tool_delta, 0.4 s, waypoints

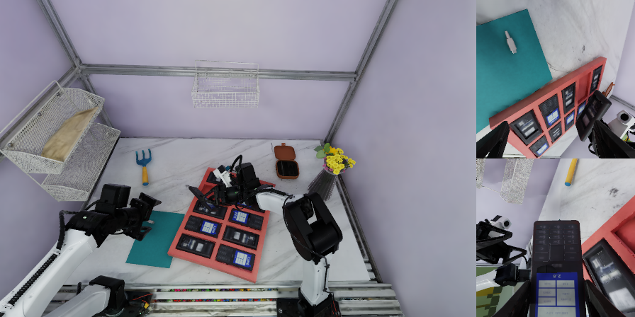R -88 741 430, -92 39 1, 35 84 42, 55. L -270 720 352, 33 81 49, 31 -58 75, 92. Camera 862, 3 76 65, 100 -3 0

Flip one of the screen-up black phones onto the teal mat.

R509432489528505514486 L469539470459489514501
